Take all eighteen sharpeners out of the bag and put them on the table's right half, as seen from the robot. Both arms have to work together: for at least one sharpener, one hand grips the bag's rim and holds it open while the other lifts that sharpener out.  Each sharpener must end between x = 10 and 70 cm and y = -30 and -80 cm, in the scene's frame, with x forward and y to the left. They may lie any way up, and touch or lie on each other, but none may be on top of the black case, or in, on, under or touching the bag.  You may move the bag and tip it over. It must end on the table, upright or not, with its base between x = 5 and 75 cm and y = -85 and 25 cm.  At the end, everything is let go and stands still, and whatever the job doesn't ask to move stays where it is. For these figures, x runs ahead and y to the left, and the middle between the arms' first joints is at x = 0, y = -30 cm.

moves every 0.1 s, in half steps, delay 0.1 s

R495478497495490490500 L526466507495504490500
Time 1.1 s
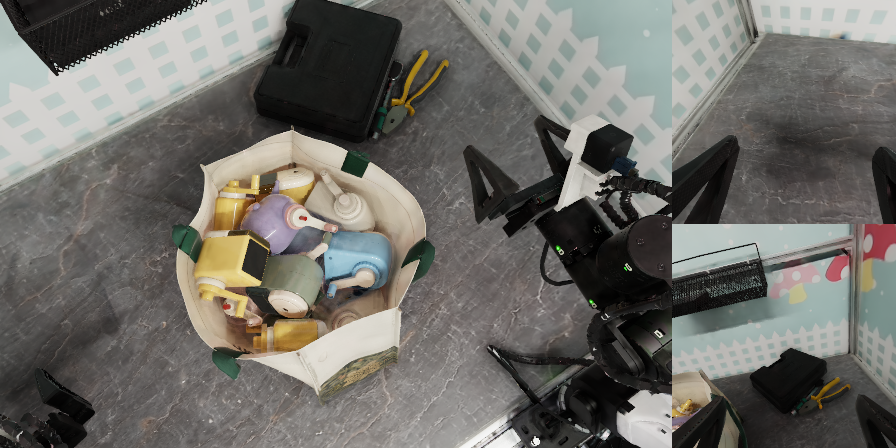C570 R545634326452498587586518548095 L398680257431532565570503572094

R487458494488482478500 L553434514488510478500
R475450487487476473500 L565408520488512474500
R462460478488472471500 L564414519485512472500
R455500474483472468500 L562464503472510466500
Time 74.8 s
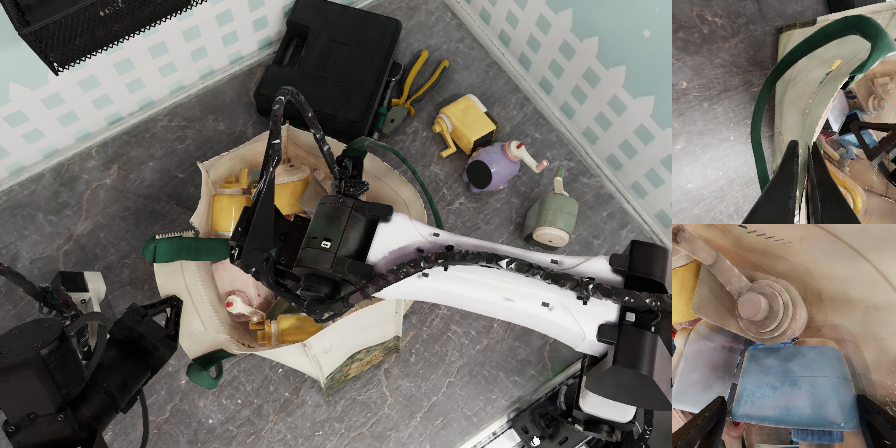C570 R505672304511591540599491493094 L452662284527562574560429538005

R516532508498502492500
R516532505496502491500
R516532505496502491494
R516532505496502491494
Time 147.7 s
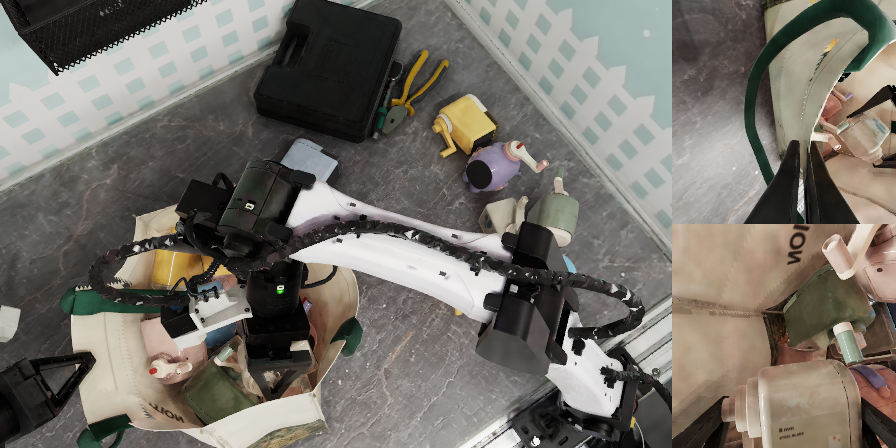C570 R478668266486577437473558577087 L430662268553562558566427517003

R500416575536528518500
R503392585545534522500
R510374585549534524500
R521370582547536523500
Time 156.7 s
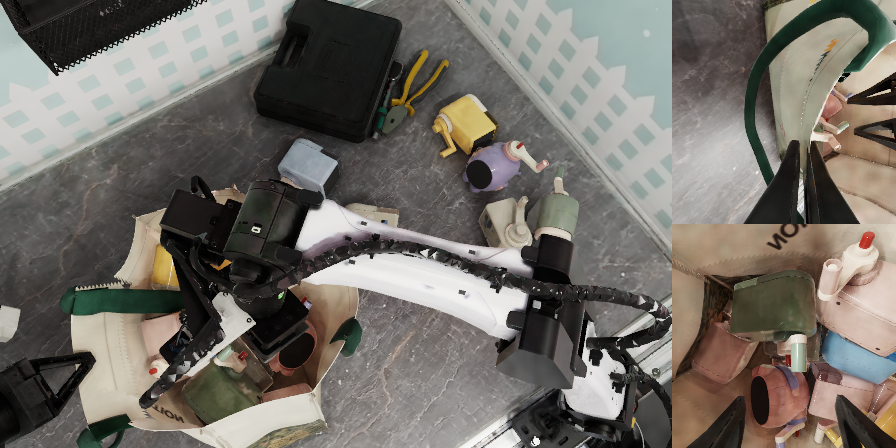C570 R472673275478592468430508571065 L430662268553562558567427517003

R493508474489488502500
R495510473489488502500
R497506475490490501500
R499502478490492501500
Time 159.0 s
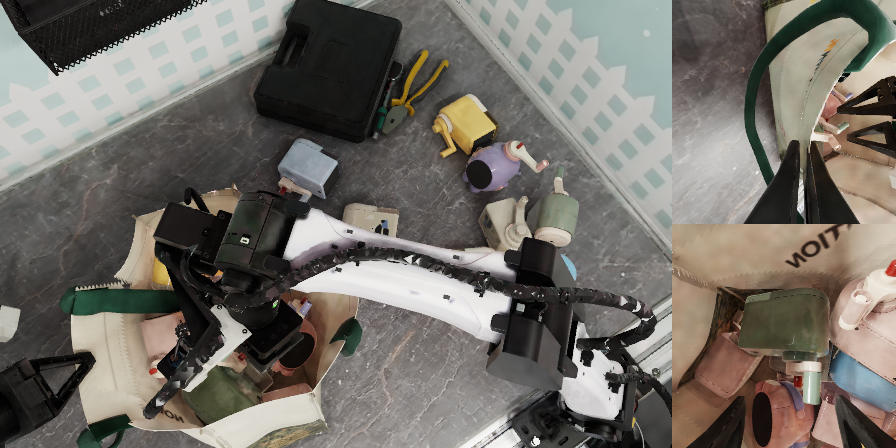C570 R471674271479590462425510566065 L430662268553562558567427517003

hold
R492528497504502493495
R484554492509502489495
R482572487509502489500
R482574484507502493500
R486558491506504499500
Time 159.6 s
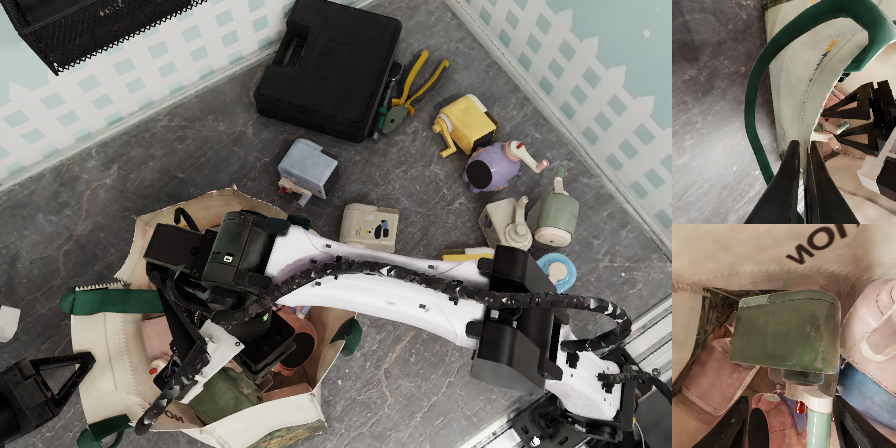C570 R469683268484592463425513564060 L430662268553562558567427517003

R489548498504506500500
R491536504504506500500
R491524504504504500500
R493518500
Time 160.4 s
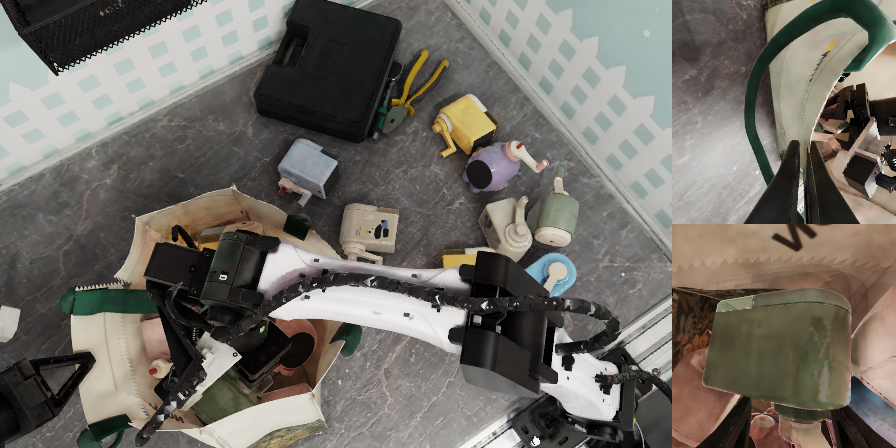C570 R468688268484592465426512566055 L430662268552562558567428517003

R499510494500500500484
R496504495500500500484
R499502494499500502484
R500502493498500499484
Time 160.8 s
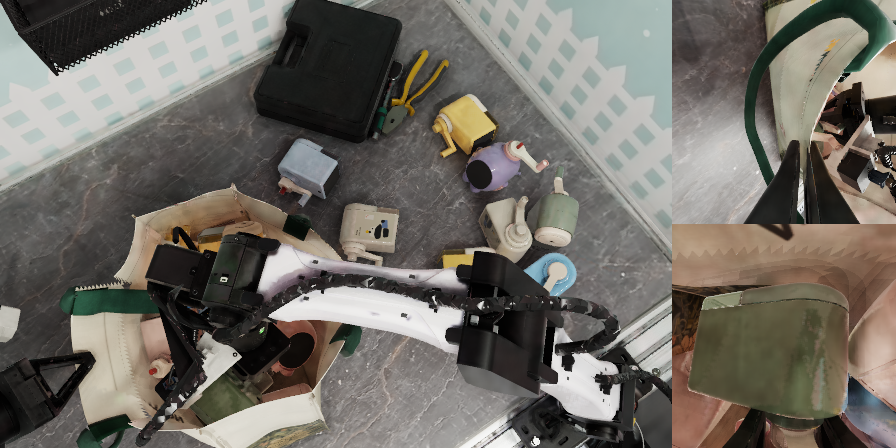C570 R467689269483593466427511567033 L430662268552562558567428517003

R503502492498498499484
R503500495498498499492
R500500496498498499492
R501486498498498499492
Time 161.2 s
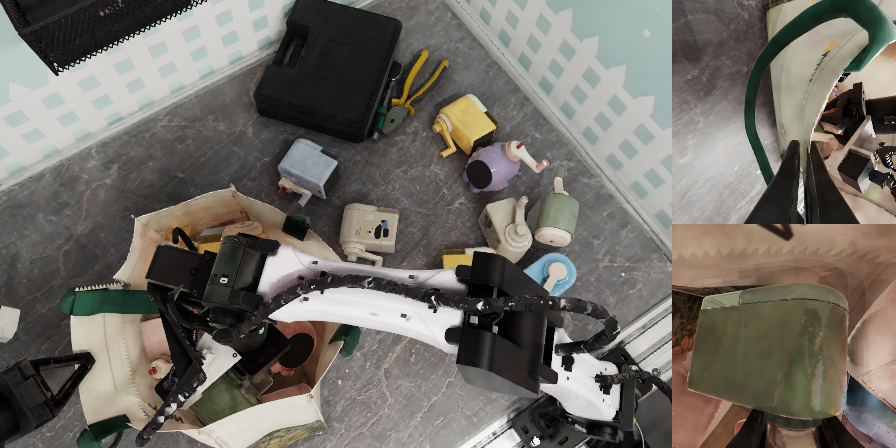C570 R467689268483593466427511567032 L429663268552563558567428517003

R500472500
R498444506499500502490
R497418512500500504490
R497398519499500509490
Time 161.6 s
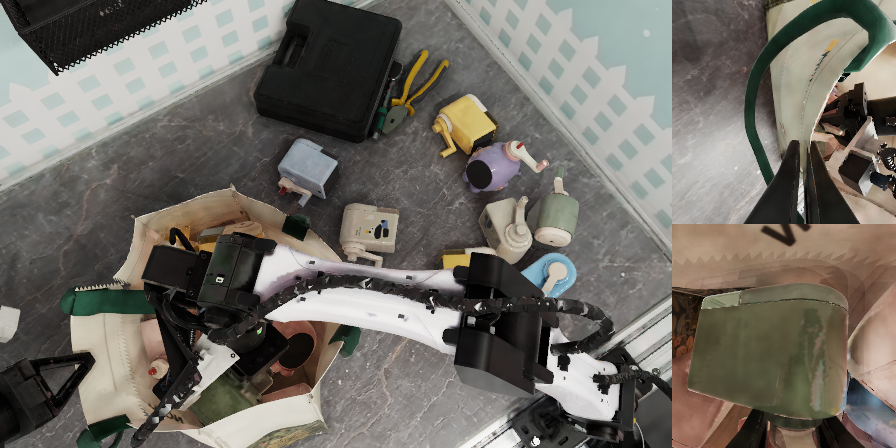C570 R467686268485593466427512567032 L429663268552563558567428517003

R498388522500500512490
R505420522498500506490
R511452521
R509476515
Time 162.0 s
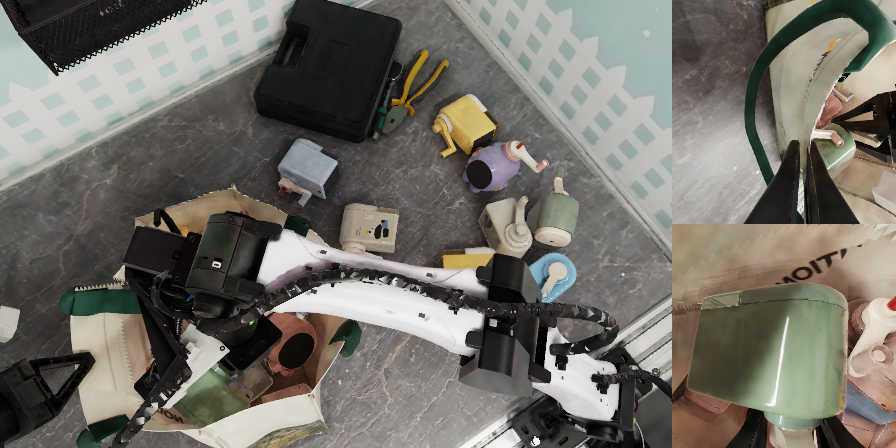C570 R466675269482593467425509566032 L429662268552562558567428517003

R506482516
R503480518
R500478519498502506490
R500480514498502506490
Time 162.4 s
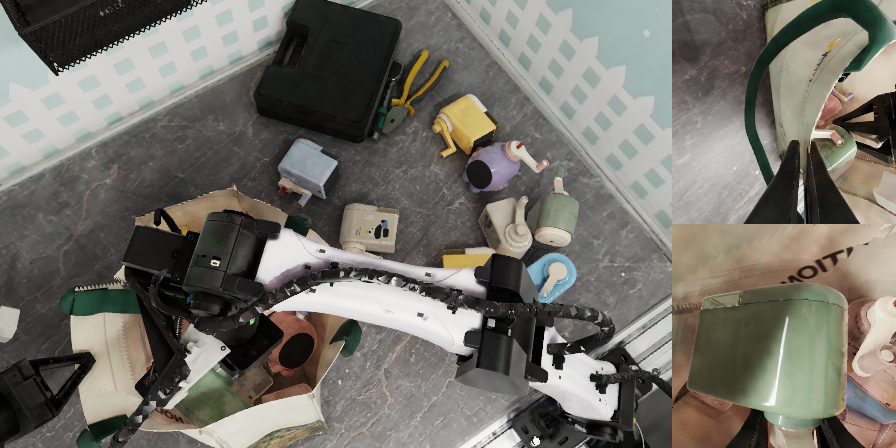C570 R466674269483592466425510565032 L430662268552562558567427517003

R501484513
R501486510
R500488504
R499488502
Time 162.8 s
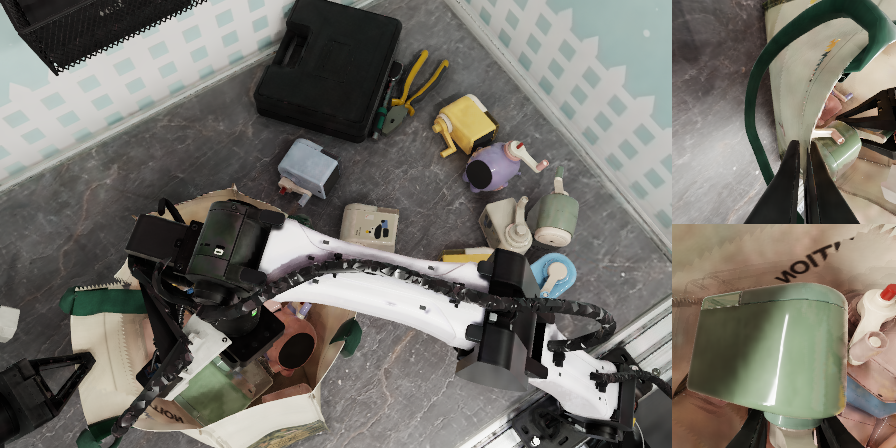C570 R467674270482592465426511566032 L430662268553562558567427517003

R498488499
R497488501
R497488501
R497488501
R500490500
R500492500
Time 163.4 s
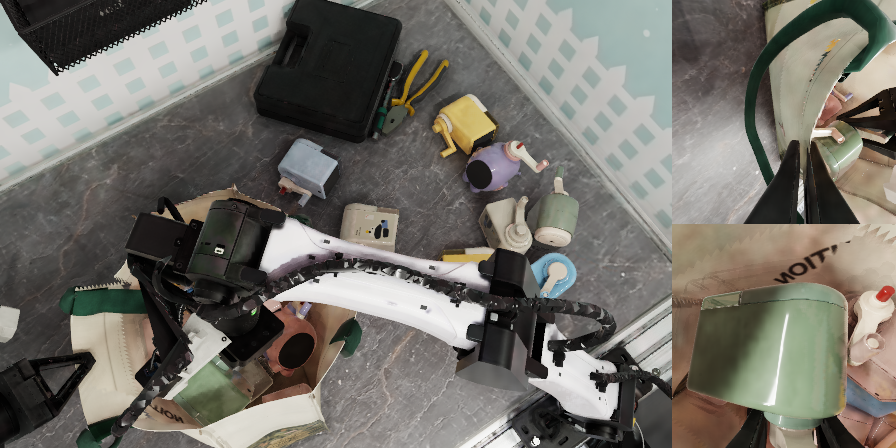C570 R466673270481592465426510566032 L430662268553562558567427517003

R500494500
R500496500
hold
hold
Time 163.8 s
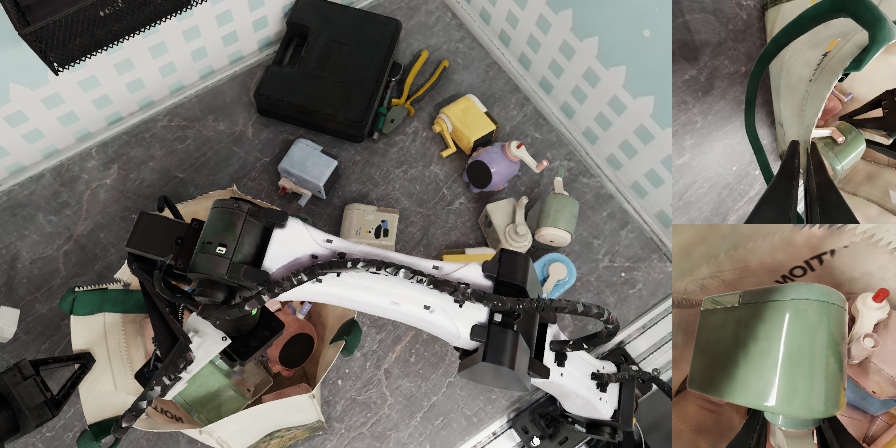C570 R466672270481592465425509566032 L430662268553562558567427517003

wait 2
R521466523508514503490
R542428546514526504490
R562398567521538508490
R569386582524546511490
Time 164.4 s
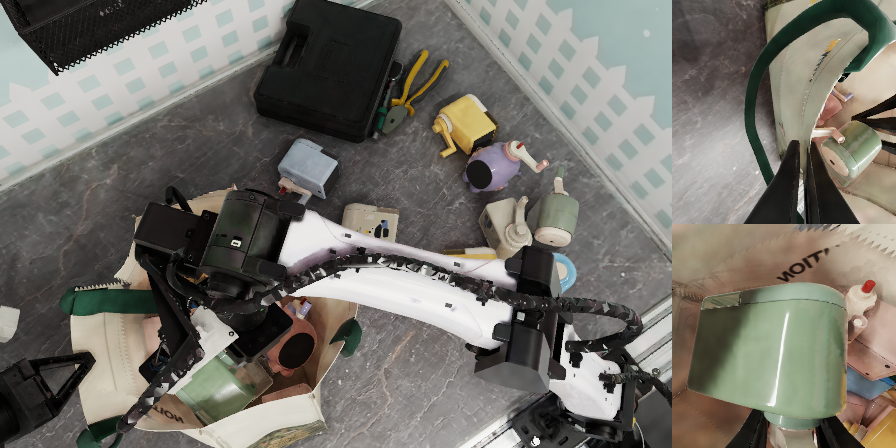C570 R469665273476592469429505570032 L430662268553562558567427517003

R574400585523548505490
R573420584522550499490
R574438589521550497490
R575436595521550497490
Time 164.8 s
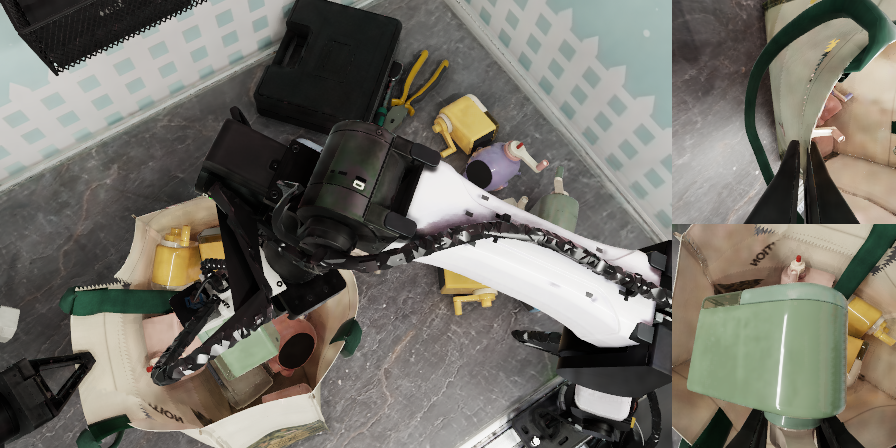C570 R482643286462592487449491585032 L430662268553562558567427517003

R570440591522546499490
R563448584522542499490
R559462575520538498490
R539480558515528498490
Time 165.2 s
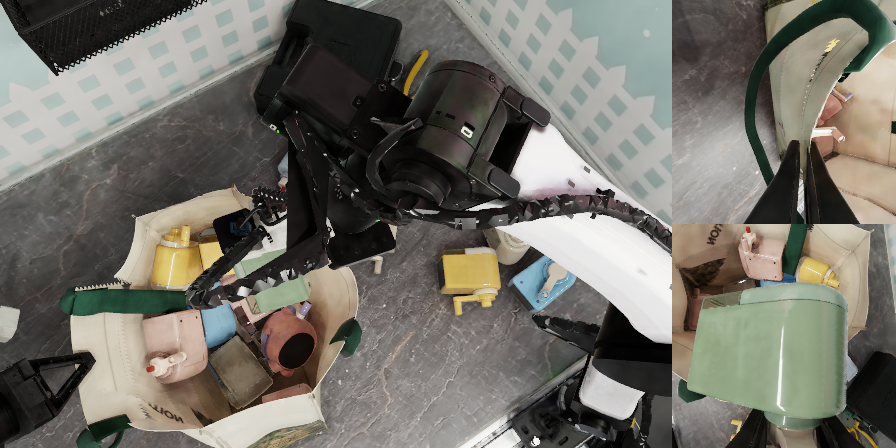C570 R492633297458591501465483592032 L430662268553562558567427517003

R539490565517528496490
R544496573518530497490
R553502585521534497490
R536506570518528497490
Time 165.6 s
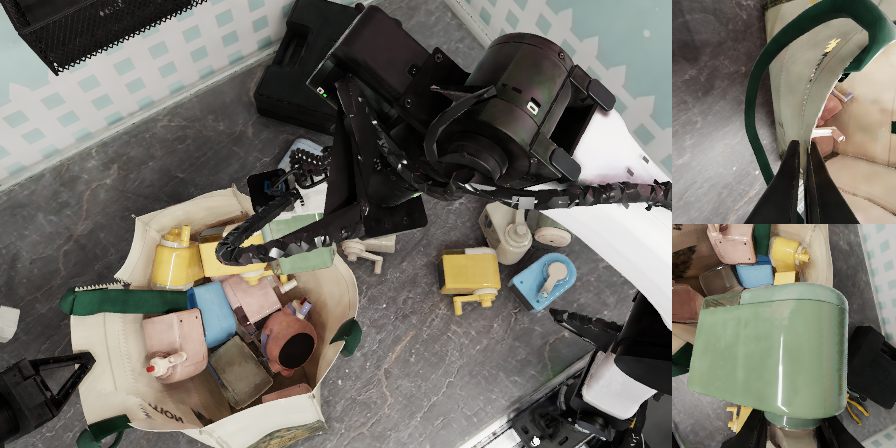C570 R500630304459590512477477595032 L430662268553562558567427517003

R530516573523528498490
R525528580524528499490
R537538592525532497490
R523524583523528501490
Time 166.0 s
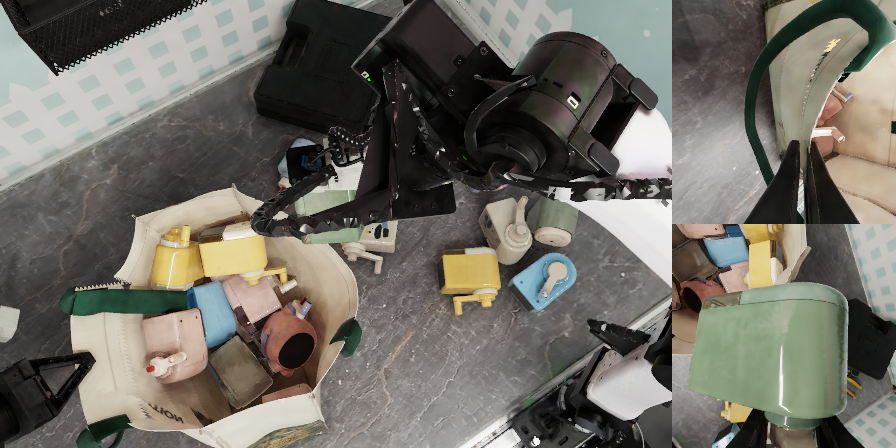C570 R510633313463590523489471595032 L430662268553562558567427517003

R519526583526528500490
R517536582528528501490
R528550586530530498490
R523538580526528500490
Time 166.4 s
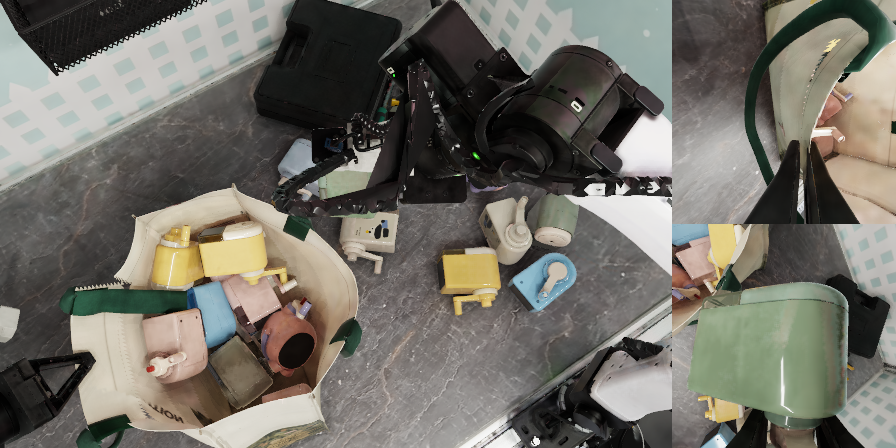C570 R514638319466589532497465594032 L430662268553562558567427517003

R519536583531528500490
R519540583532530501490
R527554585533532500490
R520538577528528501490
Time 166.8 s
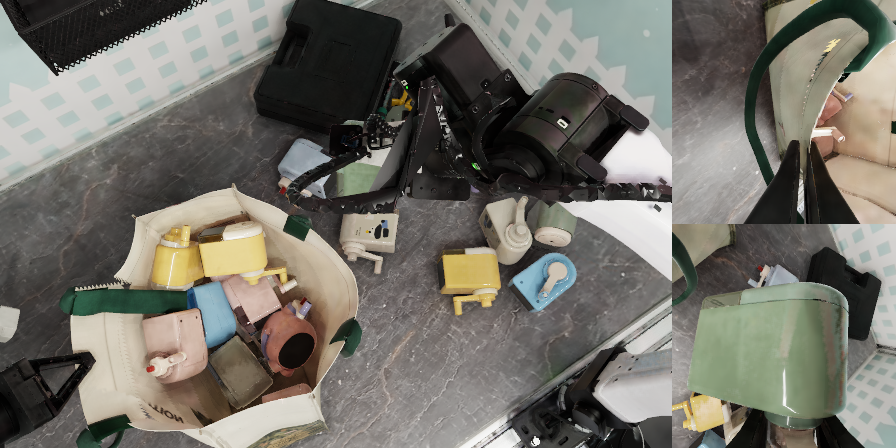C570 R520646326472586542505458590032 L430662268553562558567427517003

R516540576531530500490
R513544572534532502490
R521562572535536501490
R517542563531530500490
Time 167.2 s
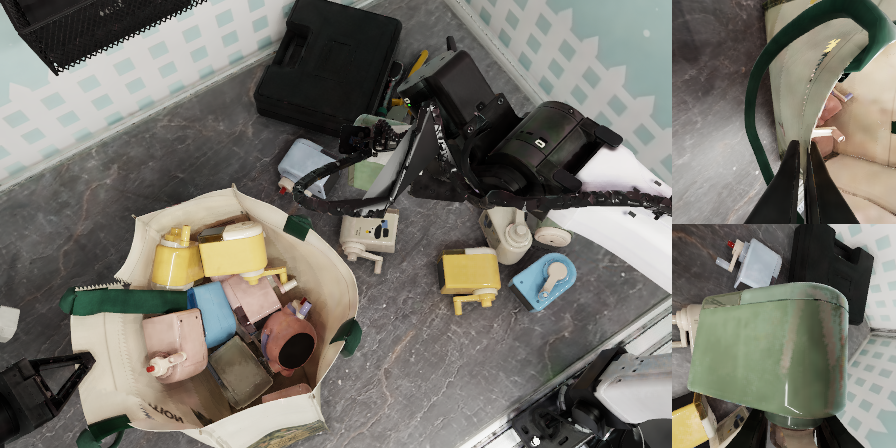C570 R524656332479583551513450586032 L430662268553562558567427517003

R513540562534532502490
R508544562537536505490
R514566556539540501490
R513574551538540500490
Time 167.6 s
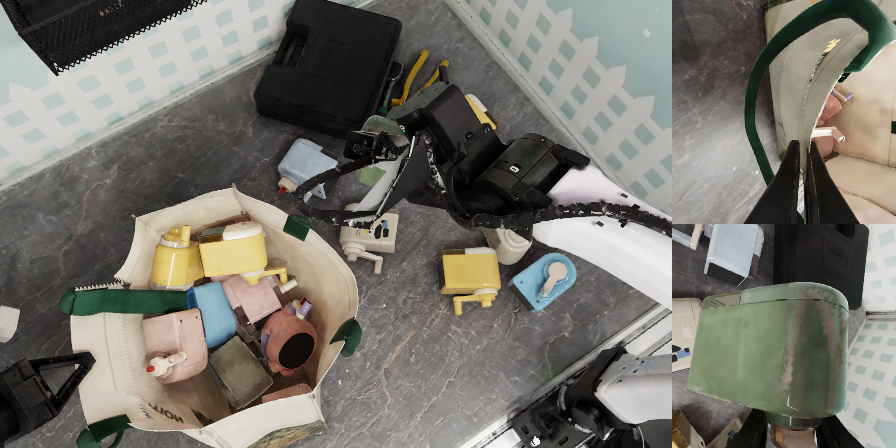C570 R527666337486578561522443579032 L430662268553562558567427517003

R503574547539538501490
R497572543537536502490
R498548537532530501490
R500536533528524504490
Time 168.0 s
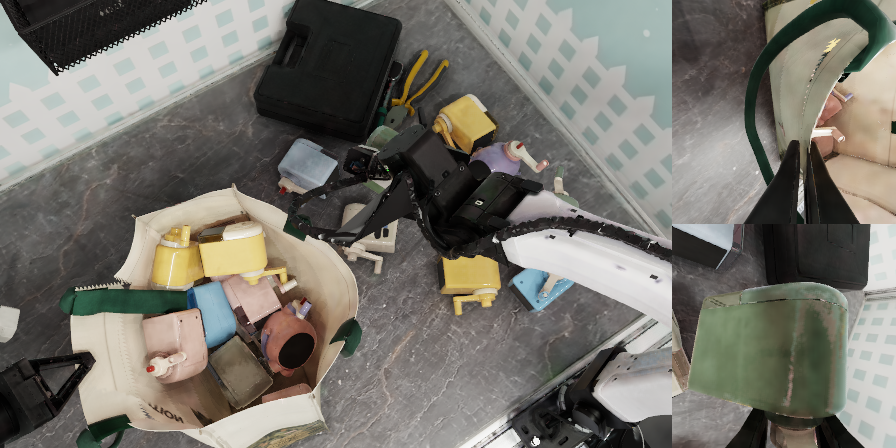C570 R529681339497572570530434569032 L430662268553562558567427517003

R502528530523518505490
R503536525519516503490
R504542519514514500490
R505538518513512499490
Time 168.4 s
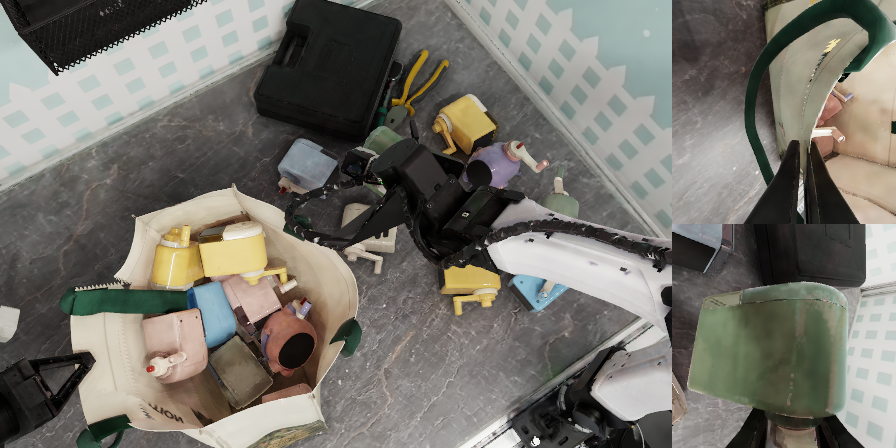C570 R528684341497568573533432565032 L430662268553562558567427517003

R506526516513512499490
R506522516513512499490
R506524516513512499490
R509530513511512498490
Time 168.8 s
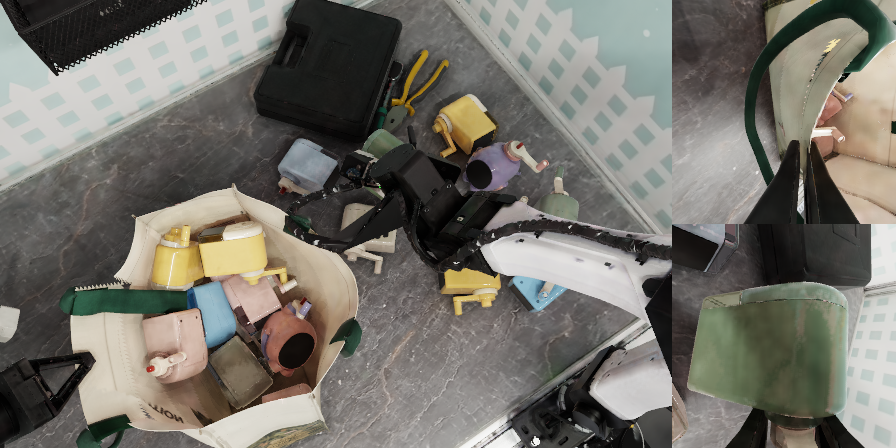C570 R528687342496567574534431564032 L430662268553562558567427517003

R510534511510512495490
R510528511510512495490
R510522511509512496490
R510518511511510498490
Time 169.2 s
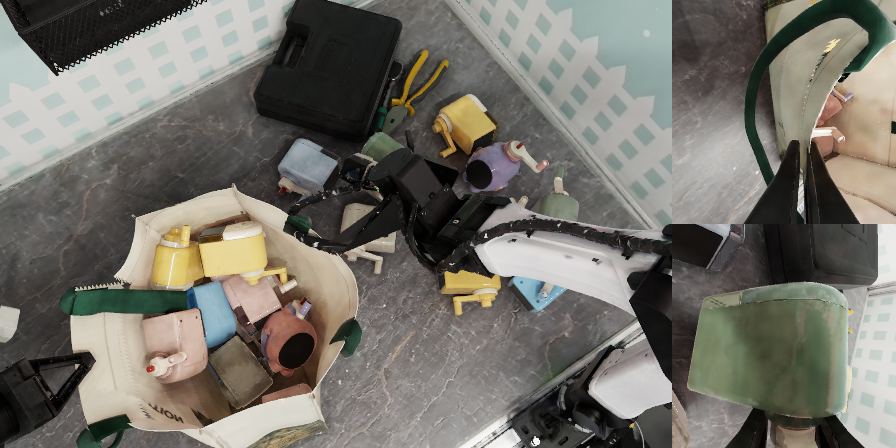C570 R528689342497567574534431564032 L430662268553562558567427517003

R511518509511510498518
R511518509509510496518
R511516509510510495513
R515518507507510493500
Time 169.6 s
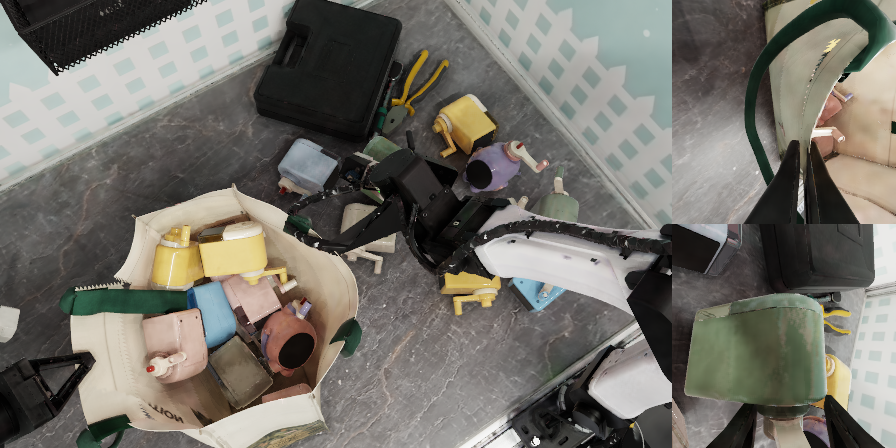C570 R527689342496566575536431563049 L430662268553562558567427517003

R515520507507510493500
R512520503504510493500
R511516502503506495500
R506504502
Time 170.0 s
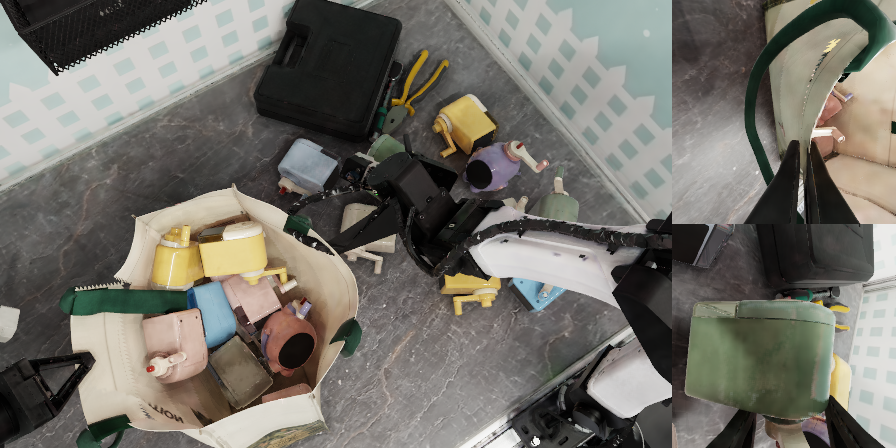C570 R528691343500564576536429560049 L430662268553562558567427517003

R504500500
hold
hold
R499504497
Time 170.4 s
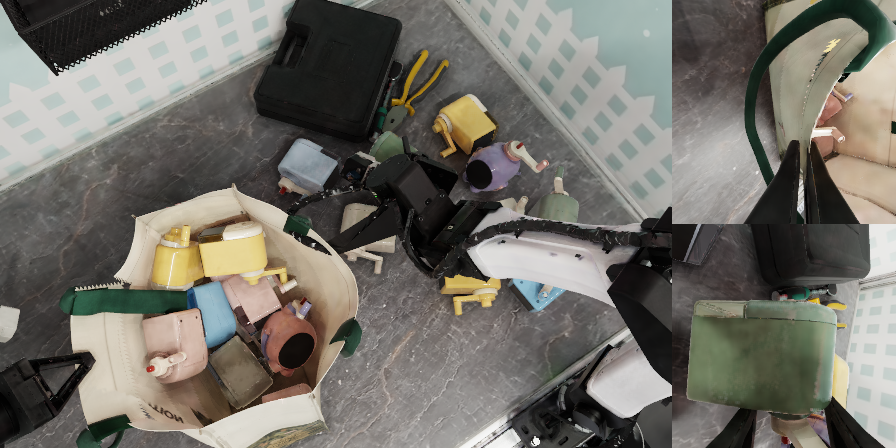C570 R529691344501563578536427558049 L430662268553562558567427517003

R499504497
R499504497
R499504497
R499504497
R499502497
hold
R499504497
R494468465
R487434435496498500500
R481400410487490506500
R484372409481488512500
